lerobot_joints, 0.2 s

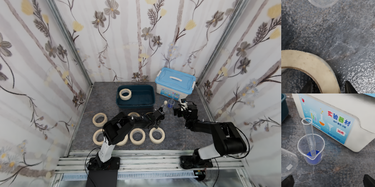R joints 5 86 24 34 -3 -6, 384 -264 97, 88 12 -46, 17 -98 8, 95. L joints -54 116 68 -10 -9 -15, 295 -65 23, 43 -33 -84, -62 -78 -1, 45. Camera -125 72 903, 63 -2 -77, -2 -100 0
{"right_j1.pos": 4.7, "right_j2.pos": 85.8, "right_j3.pos": 24.4, "right_j4.pos": 34.4, "right_j5.pos": -2.5, "right_j6.pos": -6.1, "right_grip.pos": 100, "left_j1.pos": -53.9, "left_j2.pos": 116.0, "left_j3.pos": 67.7, "left_j4.pos": -9.6, "left_j5.pos": -9.0, "left_j6.pos": -15.1, "left_grip.pos": 47}

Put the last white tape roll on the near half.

{"right_j1.pos": 4.7, "right_j2.pos": 85.8, "right_j3.pos": 24.4, "right_j4.pos": 34.4, "right_j5.pos": -2.5, "right_j6.pos": -6.1, "right_grip.pos": 100, "left_j1.pos": -53.9, "left_j2.pos": 115.6, "left_j3.pos": 67.6, "left_j4.pos": -9.5, "left_j5.pos": -9.1, "left_j6.pos": -15.4, "left_grip.pos": 47}
